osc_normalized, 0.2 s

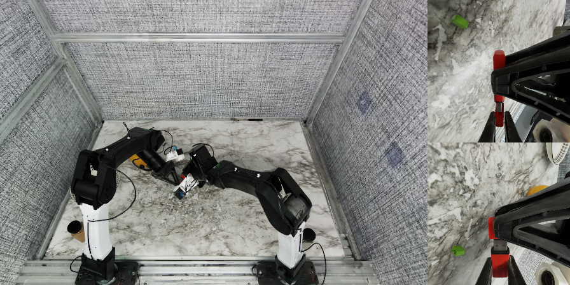R 341 55 108, 38 59 -72, 38 61 70, 16. L 303 94 108, -36 -61 -70, -37 -60 71, 7. Camera -138 -56 893, 64 0 -77, 0 -100 0

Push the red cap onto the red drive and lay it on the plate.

[-0.011, 0.007, 0.002, -0.025, -0.011, -0.003, 1.00, 0.000, 0.000, 0.000, 0.000, 0.000, 0.000, 1.00]
